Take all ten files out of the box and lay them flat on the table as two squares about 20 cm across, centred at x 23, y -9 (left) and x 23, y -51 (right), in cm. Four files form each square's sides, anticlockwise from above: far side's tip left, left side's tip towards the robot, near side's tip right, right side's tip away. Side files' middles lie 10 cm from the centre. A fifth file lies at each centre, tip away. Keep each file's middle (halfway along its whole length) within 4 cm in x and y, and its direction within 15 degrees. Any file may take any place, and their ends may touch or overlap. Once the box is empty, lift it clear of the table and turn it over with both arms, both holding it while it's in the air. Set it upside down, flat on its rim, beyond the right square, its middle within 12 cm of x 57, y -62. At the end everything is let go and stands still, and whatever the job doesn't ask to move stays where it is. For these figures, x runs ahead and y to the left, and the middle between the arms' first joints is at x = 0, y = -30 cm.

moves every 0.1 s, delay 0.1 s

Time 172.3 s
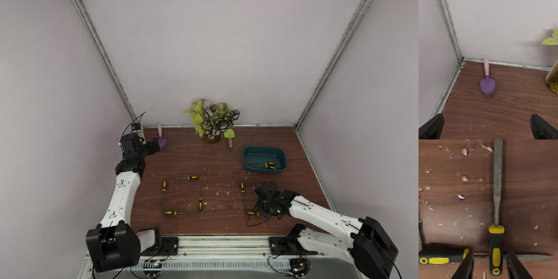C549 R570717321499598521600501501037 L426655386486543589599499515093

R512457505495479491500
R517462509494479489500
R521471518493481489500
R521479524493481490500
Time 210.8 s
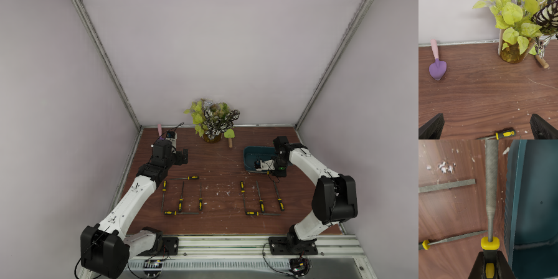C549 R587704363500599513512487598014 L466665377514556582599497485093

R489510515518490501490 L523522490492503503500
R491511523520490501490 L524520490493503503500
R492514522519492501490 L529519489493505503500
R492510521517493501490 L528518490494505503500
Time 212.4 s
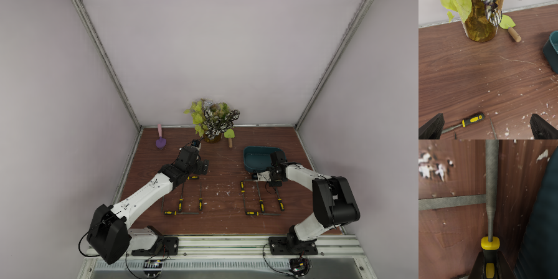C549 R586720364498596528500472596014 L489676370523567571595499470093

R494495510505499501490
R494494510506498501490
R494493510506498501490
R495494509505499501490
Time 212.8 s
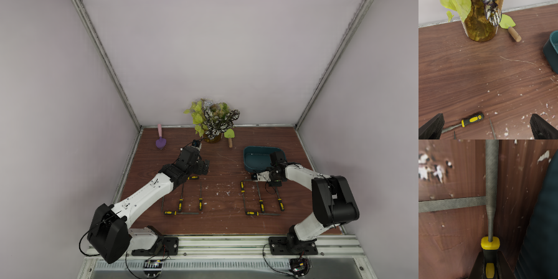C549 R585720364498596529499471596014 L490676370523567571596499470093

R497495506504499501490
R498496504
R499497502
R499497500
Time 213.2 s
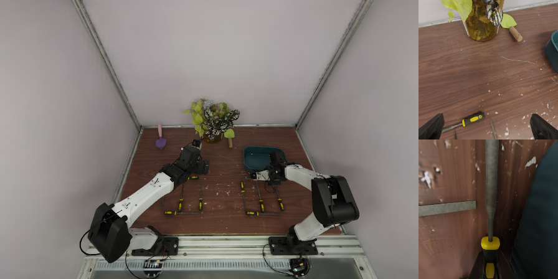C549 R585720366497595532499468595014 L490676370521567571596500471093

R500497499
R499497499
R499498500
hold
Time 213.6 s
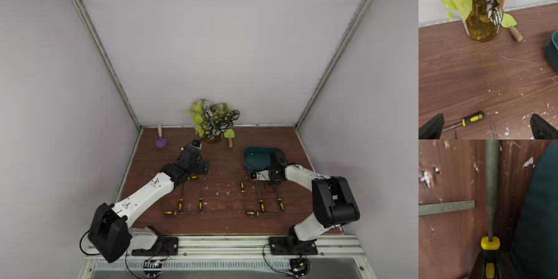C549 R585719366497594533499467594014 L490676370521567571596500471093

hold
hold
R500500501499500500514 L500500500500501500460
R500499503499500500512 L500500500500501500460
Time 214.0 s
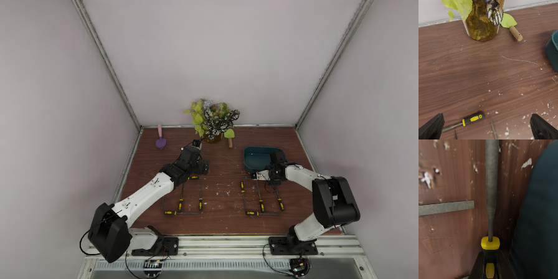C549 R584719366497594533498467594014 L490676370521567571596500471083

R501484501499501501510 L500500500500501500466
R501469499499502501500 L500500500500501500486
R501470500 L500500500500501500493
R503470500498510504500
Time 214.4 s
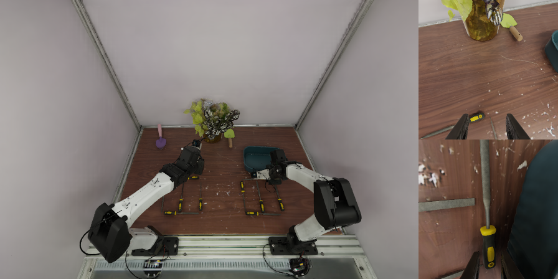C549 R584715366496594533498467594025 L490676370521567571596500471040

R505477496493517507500
R508477497491523509500
R510475499491526510500
R514478501491528510500 L514502502499500498500
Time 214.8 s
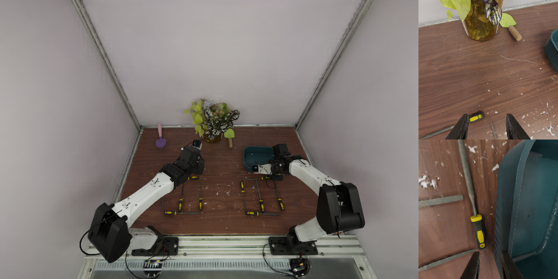C549 R584706367494595531512469595025 L490677369522568570596500470040

R515482502490529510500 L528504504498500497500
R517488503489529511500 L539506506498499496500
R518494505488529511500 L541506506498497494500
R519500507488529510500 L539504508499495494500
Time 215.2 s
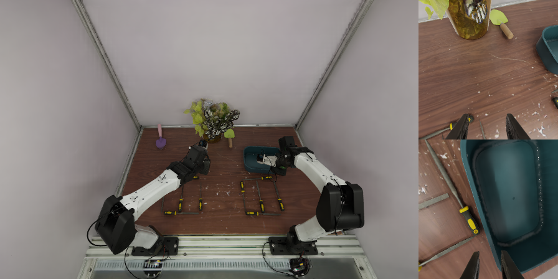C549 R588698370493596529538476589025 L499679370525570567594498467040

R518501508489529510500 L538502510500493493500
R518503510489528510500 L539501511500493493500
R519503512490529510500 L538502510500492493500
R519505513490529510500 L538503510500492493500
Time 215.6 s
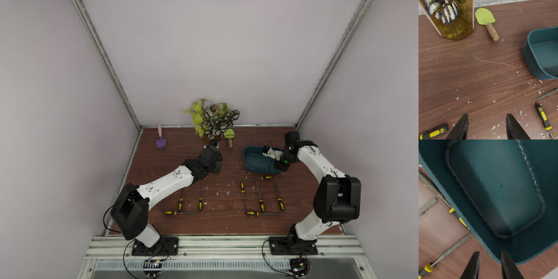C549 R594697373491597523562487577025 L512681372527570565595492469040

R518506513490529510500 L538504510500491493500
R518507513490529510500 L538505510499491494500
R519507513490529510500 L538505510499490494500
R519507513490529510500 L537506509499490494500
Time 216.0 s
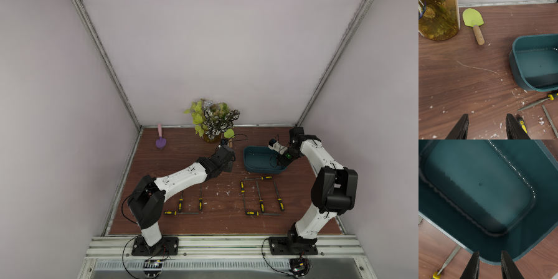C549 R599698379488597520581498559025 L526683374529570566595486473040

R519507513490529510500 L534509507498490495500
R519507513489528510500 L531514509498489497500
R519508513489528510500 L530518512497488497500
R513508508491521508500 L517515509498490499500
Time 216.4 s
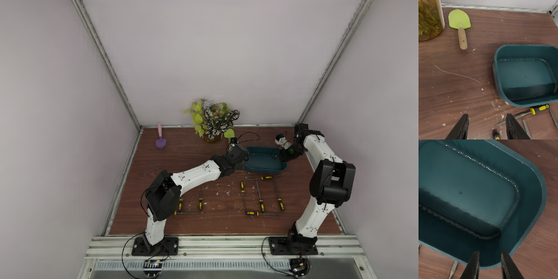C549 R605698384484597517593509535025 L540685378530568567595479478040

R512508505491520507500 L510518510498490499500
R511507505491519507500 L506518511498490500500
R513507508492518507500 L509518514499490499500
R511508505493514505500 L505516510499492500500
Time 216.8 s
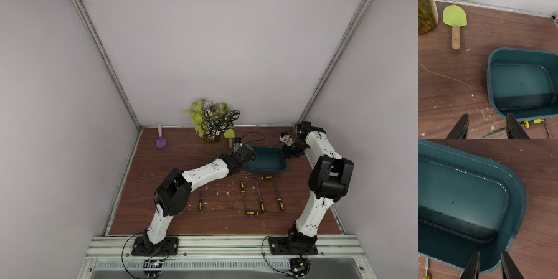C549 R608699387482597515597515520025 L546688381528569567596476484040

R509508502493513505500 L500517508499493502500
R508508502493511504500 L499514508500494502500
R509507504494511504500 L499513509500495502500
R510508503494510504500 L498514508500496502500
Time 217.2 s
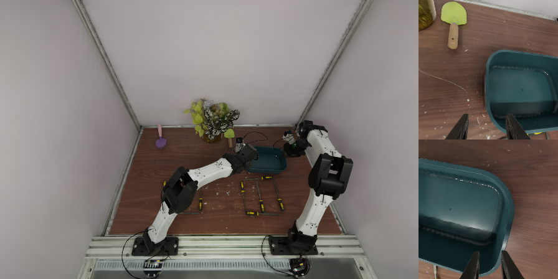C549 R610699389480597514598519508025 L549691384526569568596475489040

R509508501494510504500 L498513508500496502500
R508508502494509503500 L499512509500496502500
R508508502494508503500 L499511510501496501500
R508508502494508503500 L497511509501496502500
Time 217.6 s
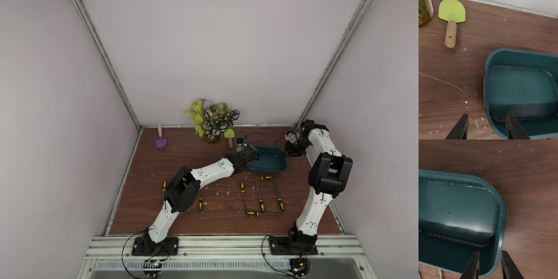C549 R612699390478597513598522500025 L550694385525569567596475489040

R507509501495506502500 L495510508500496502500
R506509499495505502500 L495507508501496501500
R505508499496504502500 L495506507501496501500
R505508499496503501500 L494506506501496501500
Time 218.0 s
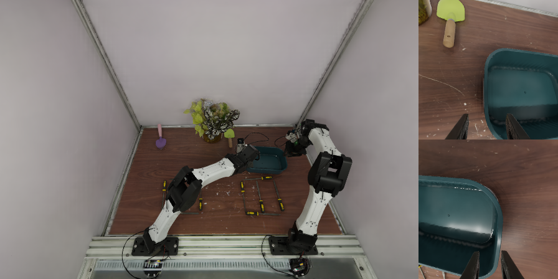C549 R612699391478597513597523496025 L551696386525570567596476489040

R506508500497503501500 L495506505501496501500
R505507499497502501500 L495505505501496501500
R503504499 L495506505500496501500
L496504504
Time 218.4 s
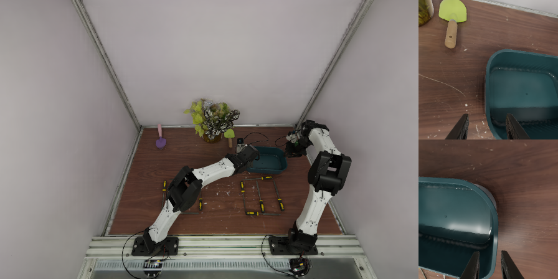C549 R613701390477597511597524493025 L550696386524569568597476491040

L498501502
hold
L500498499
hold
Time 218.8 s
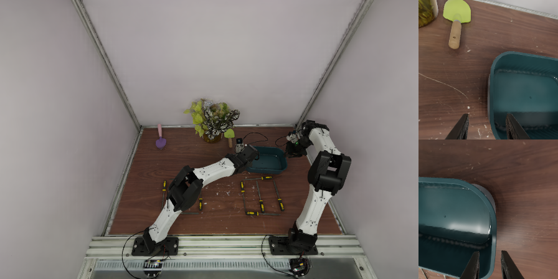C549 R614701390477597510597524492025 L550697388522569569597476493040

hold
L500501498
hold
hold
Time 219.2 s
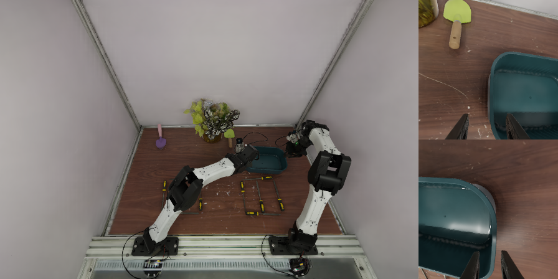C549 R614701390477597510597524492025 L549697387522569569597476494040

hold
hold
hold
R501507499500501500505 L504507505500501500489
